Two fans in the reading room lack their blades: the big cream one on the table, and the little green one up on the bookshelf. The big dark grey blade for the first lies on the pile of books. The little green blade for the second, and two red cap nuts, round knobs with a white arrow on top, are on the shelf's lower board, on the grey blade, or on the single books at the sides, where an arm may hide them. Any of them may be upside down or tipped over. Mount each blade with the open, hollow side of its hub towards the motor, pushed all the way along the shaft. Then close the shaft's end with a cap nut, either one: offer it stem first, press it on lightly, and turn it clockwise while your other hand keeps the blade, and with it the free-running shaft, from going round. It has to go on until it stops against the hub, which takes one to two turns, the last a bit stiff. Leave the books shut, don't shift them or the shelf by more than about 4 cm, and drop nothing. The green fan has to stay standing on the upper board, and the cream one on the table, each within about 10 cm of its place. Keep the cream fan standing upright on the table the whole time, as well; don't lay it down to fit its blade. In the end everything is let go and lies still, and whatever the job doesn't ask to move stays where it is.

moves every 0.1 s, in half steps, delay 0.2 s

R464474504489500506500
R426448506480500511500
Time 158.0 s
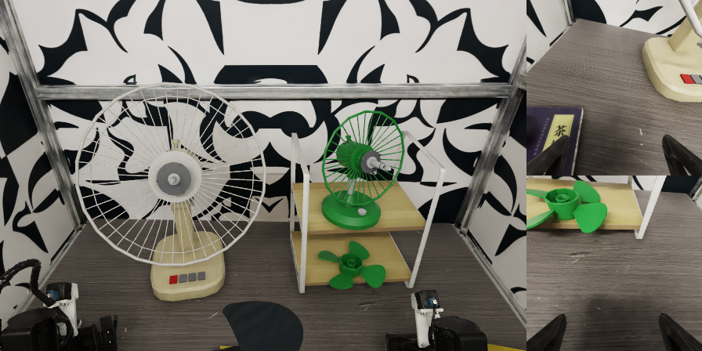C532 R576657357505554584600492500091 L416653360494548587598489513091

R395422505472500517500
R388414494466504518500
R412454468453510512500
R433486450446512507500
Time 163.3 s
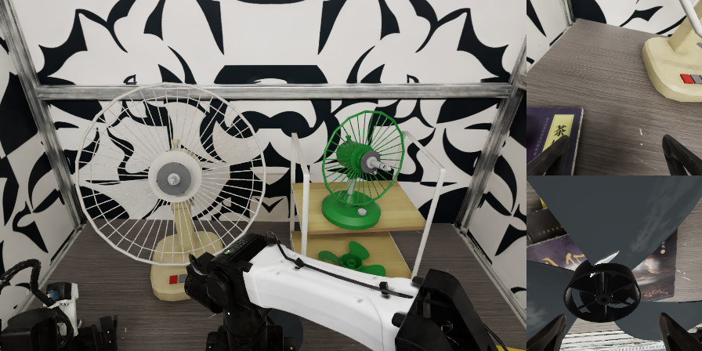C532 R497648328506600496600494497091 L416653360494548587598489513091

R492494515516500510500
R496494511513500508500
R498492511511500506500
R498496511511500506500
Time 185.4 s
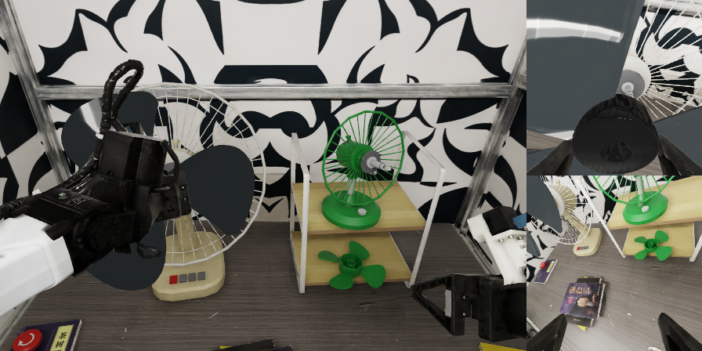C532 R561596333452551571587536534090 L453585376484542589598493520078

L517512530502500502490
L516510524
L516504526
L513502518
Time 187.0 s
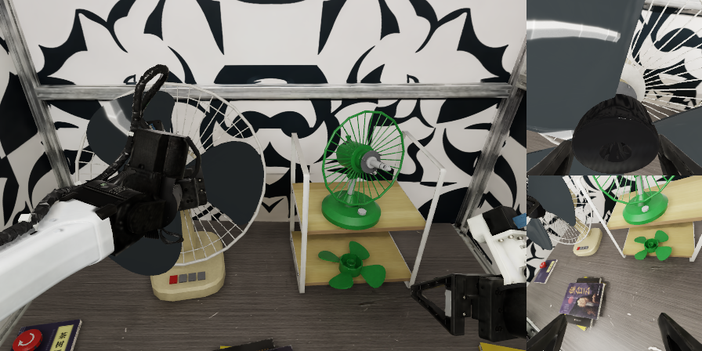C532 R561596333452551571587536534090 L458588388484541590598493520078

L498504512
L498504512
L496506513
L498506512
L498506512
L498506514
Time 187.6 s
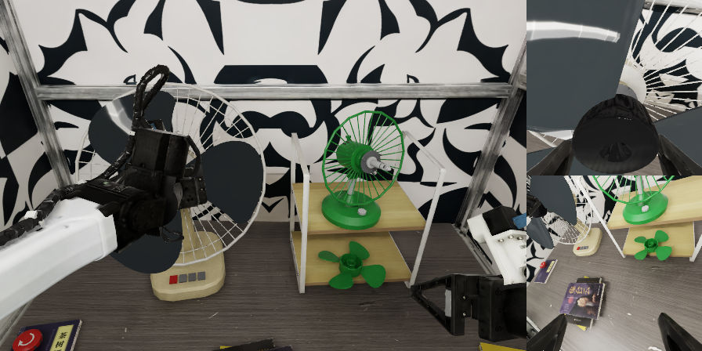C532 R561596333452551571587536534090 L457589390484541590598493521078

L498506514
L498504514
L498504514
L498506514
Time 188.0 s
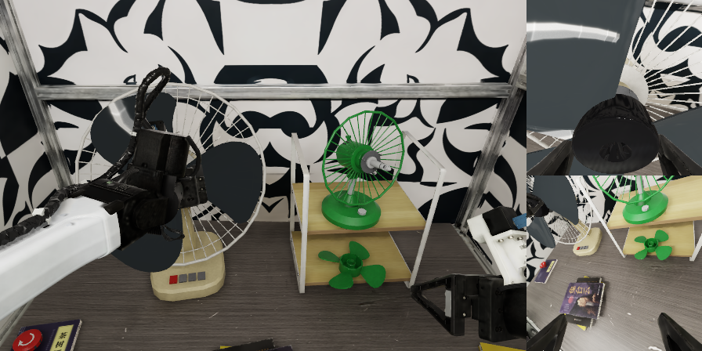C532 R561596333452551571587536534090 L457591392484541590598493521078

L498506514
L496506515
L499504516
L496504515
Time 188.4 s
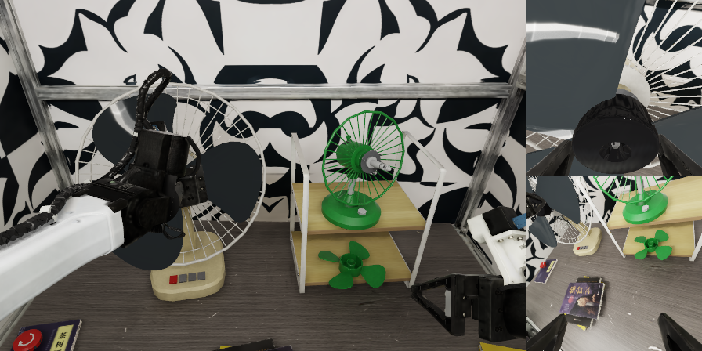C532 R561596333452551571587536534090 L457592395484541590598493521078

L496506515
L497508517
L497508519
L495510521
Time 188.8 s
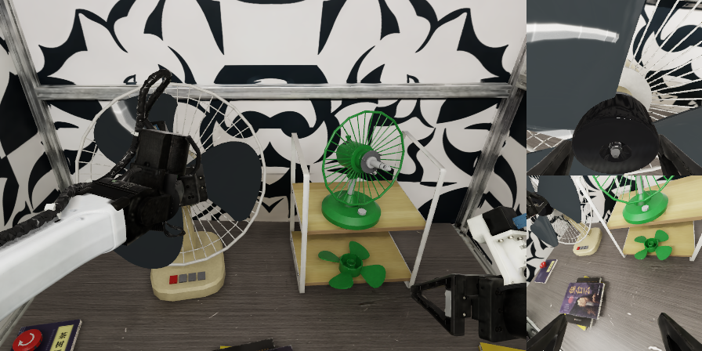C532 R561596333452551571587536534090 L456592396484541590598493520078

L495510521
L497510519
L498506512
L498506512
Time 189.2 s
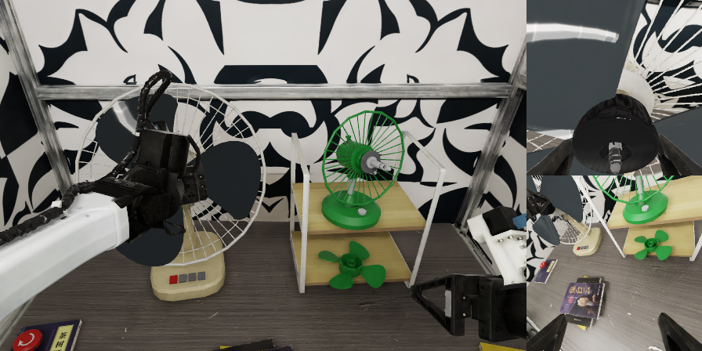C532 R561596333452551571587536534090 L456593398484541590598493520078

L500500500
hold
hold
hold
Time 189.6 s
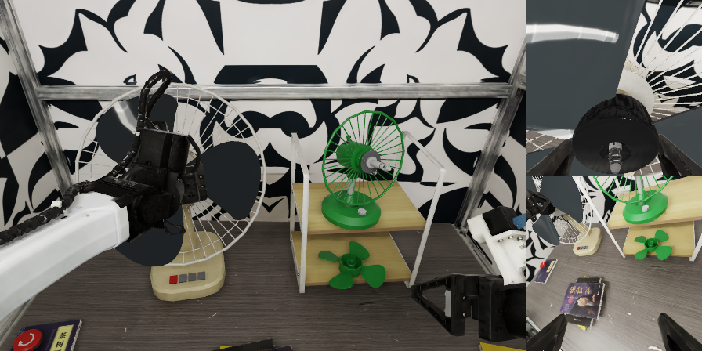C532 R561596333452551571587536534090 L456593398484541590598494520078

L500500500500500500514
L500500500500500500513
L500502500500500500511
L497512496
L497518494492500503500
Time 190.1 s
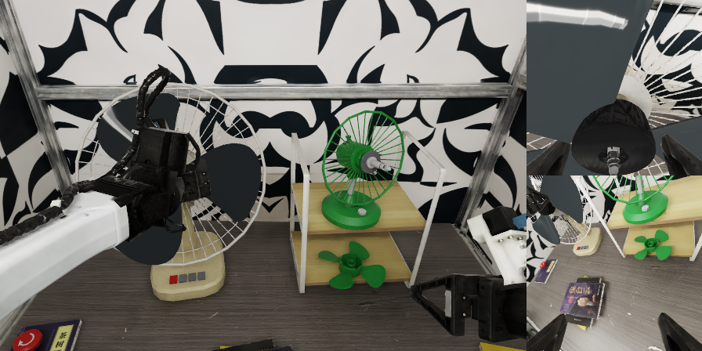C532 R561596333452551571587536534090 L456591399485538591598492520089

L497518494492500503500
L497518494492500503500
L497518494492500503500
L503506467492500503500
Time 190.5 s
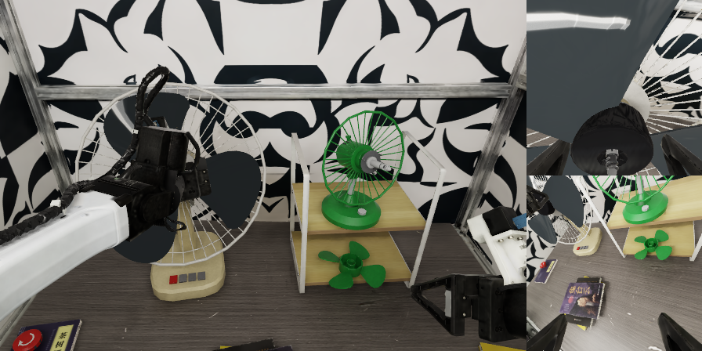C532 R561596333452551571587536534090 L456591399485539591598492520089

L509492442494500503500
L508486438
L491480422493498497500
L474484415489496494500
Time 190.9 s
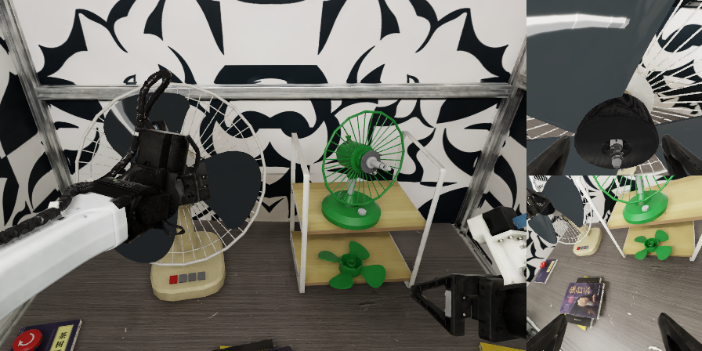C532 R561596333452551571587536534090 L456593395484542589598495520090

L468498426487494494500
L457520436481494493500
L446540446474496490500
L430558447466496489500
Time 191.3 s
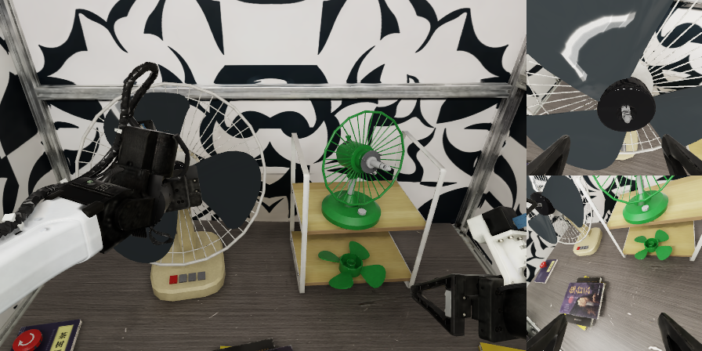C532 R561596333452551571587536534090 L453588385484545588598493521090

L448548456472496490500
L456544453474498490500
L457546448472500488500
L446554442467498487500
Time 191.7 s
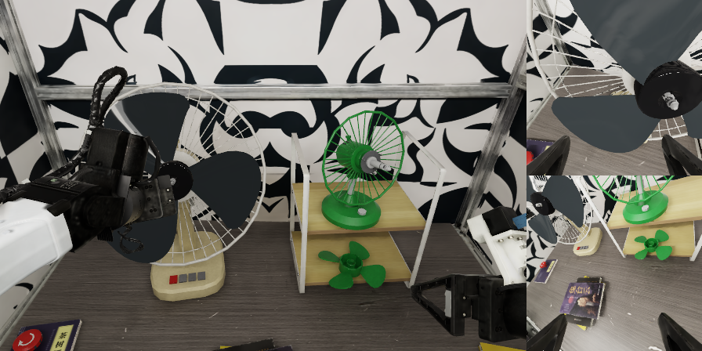C532 R561596333452551571587536534090 L442594380482556581596493526090

L454540453474498490500
L458542452472498490500
L457548450470500489500
L446554444465498487500
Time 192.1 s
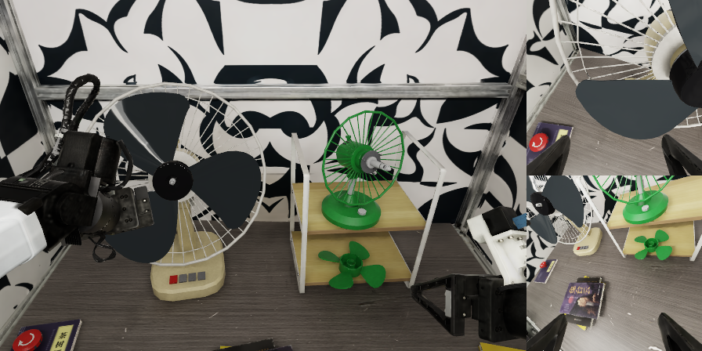C532 R561596333452551571587536534090 L433599375482566573595493530090

L458542454472498490500
L462542454470502491500
L460546454468502491500
L452550453466502489500
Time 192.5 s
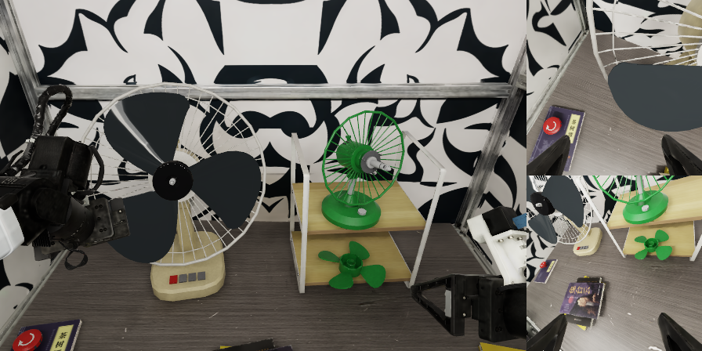C532 R561596333452551571587536534090 L424605370483576562594492534090

L440554457462500490500
L443558463460502488500
L450558466461502486500
L450560466461504486500
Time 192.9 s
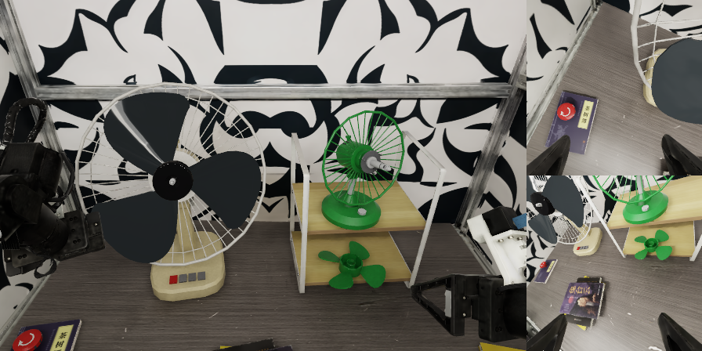C532 R561596333451551571587536534090 L411613364485587547592494539090

L450560466459504486500
L450558470461504486500
L451564472459504485500
L454568467459504485500
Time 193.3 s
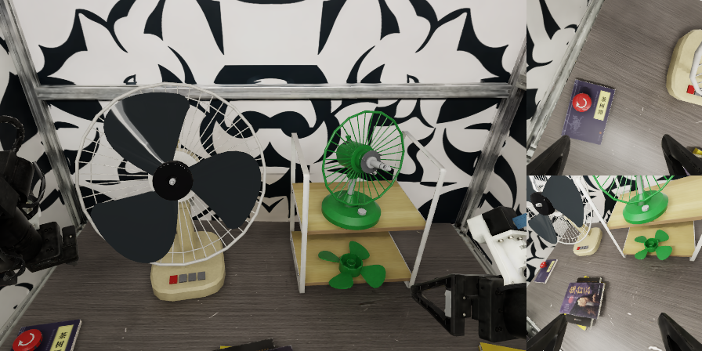C532 R561596333451551571587536534090 L399621361489594532591497542090

L456568469459504485500
L460570466459504485500
L466566467461506484500
L474560468463506486500
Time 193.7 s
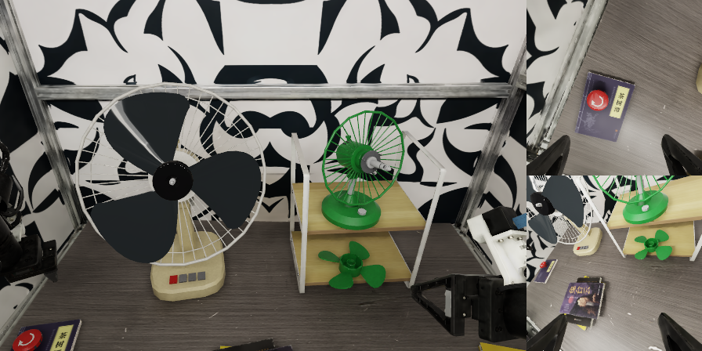C532 R561596333451551571587536534090 L390630359493598517590499543090

L483552468467504485500
L497546470476504488500
L506540473482502491500
L512536474485502492500
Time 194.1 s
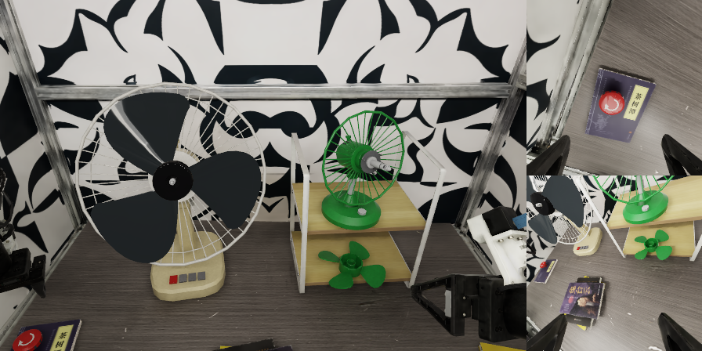C532 R561596333451551571587536534090 L384638358497600505591500542090

L514540475487502492500
L513542478487500492500
L513542480487500492500
L511542480487500492500
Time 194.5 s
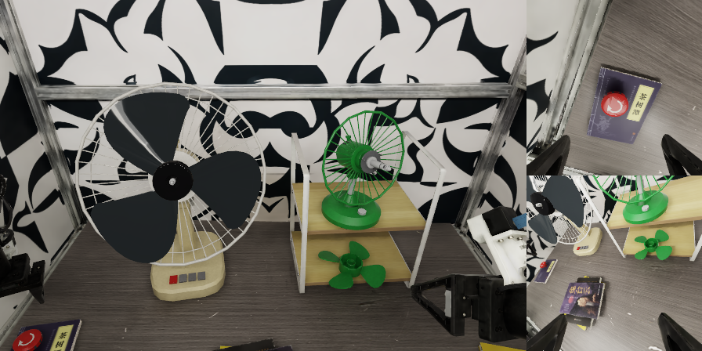C532 R561596333451551571587536534090 L384640357498600504591501541090

L511542478487500492500
L513540478487500492500
L513534478487498492500
L513528478487498492500
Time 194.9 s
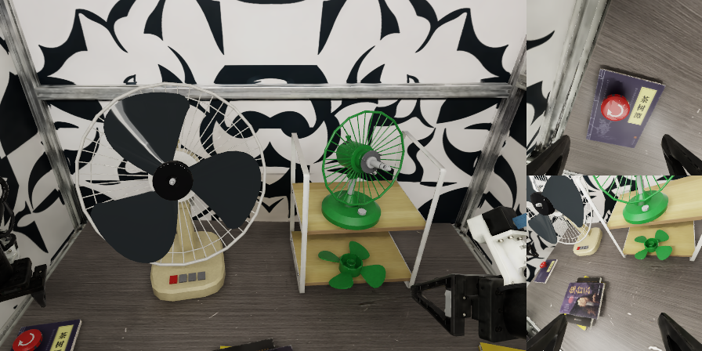C532 R561596333451551571587536534090 L383643357498600504591501541090

L514526477487498492500
L514524477487498492500
L514524477487498492500
L514522477489500494500
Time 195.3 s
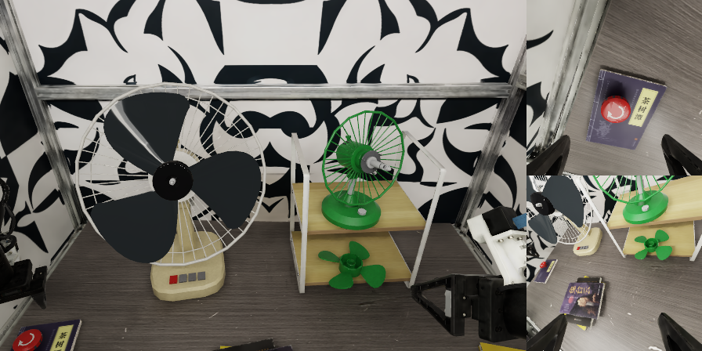C532 R561596333451551571587536534090 L383643357498600503591501541090

L513514480491500493500
L510506488495500497500
L504498497
hold
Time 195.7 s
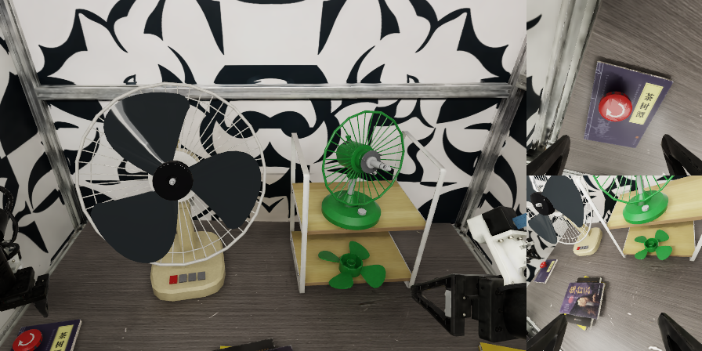C532 R561596333451551571587536534090 L385646355501600498591500541090

hold
L500522500500500500479
L500542500500500498479
L498554500500500498488
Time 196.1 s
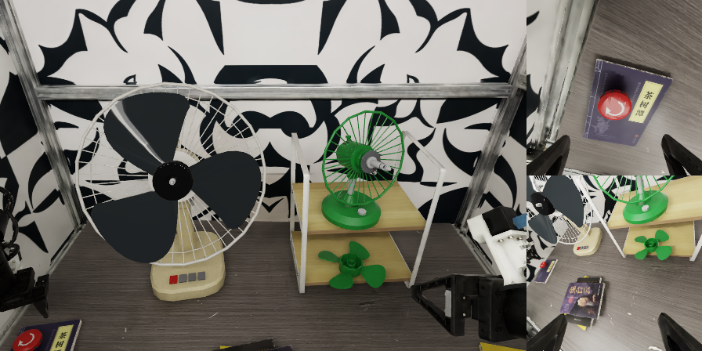C532 R561596333451551571587536534090 L385647354501600498591500541081

L495552507
L492542511
L490534512507500503500
L490526514507500503500
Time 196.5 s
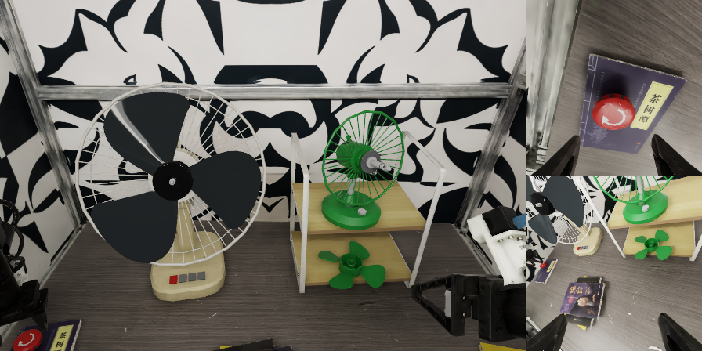C532 R561596333451551571587536534090 L386655352503600495591499541069

L490524512
L492522511
L493522507
L493524507
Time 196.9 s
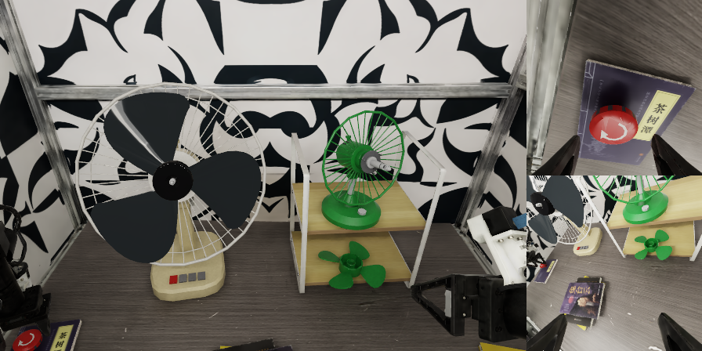C532 R561596333451551571587536534090 L386658353502600496591499541069

L493522507
L493516507
L493510507
L493506505
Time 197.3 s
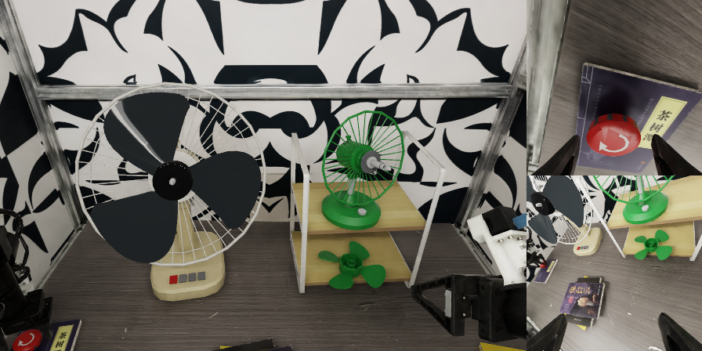C532 R561596333451551571587536534090 L386661353502600497591499540069

L495504505
L495504505
L495504505
L494504503
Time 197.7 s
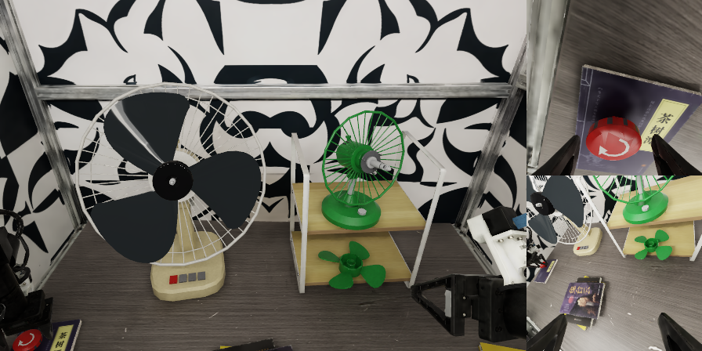C532 R561596333451551571587536534090 L385661354502600497591499541069

L496504503
hold
hold
hold
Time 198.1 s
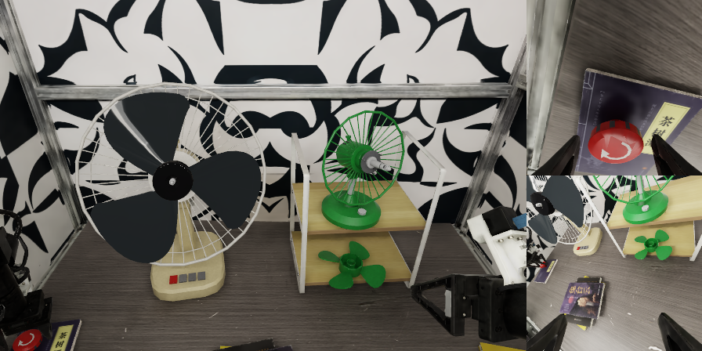C532 R561596333451551571587536534090 L385662354502600498591499541069

hold
hold
R500500500500500500460 L500498500500500500467
R500500500500500500460 L500500500500500500467
R500500500500500500460 L500498500500500500482
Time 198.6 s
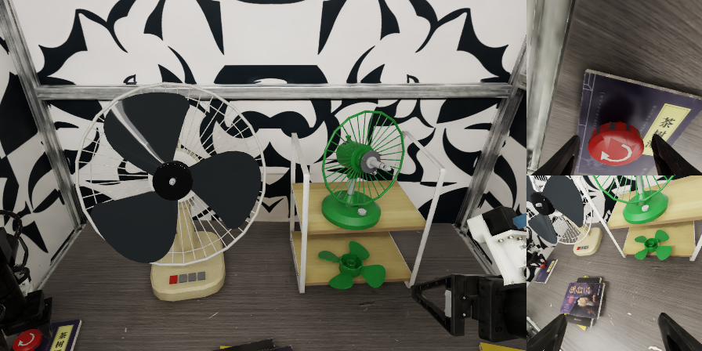C532 R561596333451551571587536534062 L385662354502600498591499541052

R500500500500500500460 L500500500500500500489
R500500500500500500460 L500500500500500500489
R500500500500500500478 L500500500500500500489
hold
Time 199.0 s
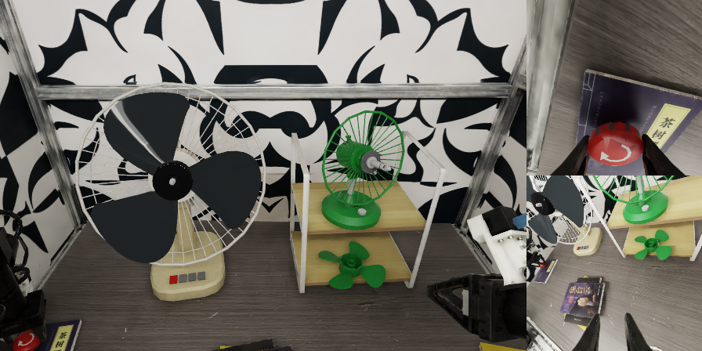C532 R561596333451551571587536534004 L385662354502600498591499541048

hold
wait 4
R480506515502498502500 L504470501500498500490
R460512529505498503500 L507440503502496500490
R459512535507500503500 L507428503
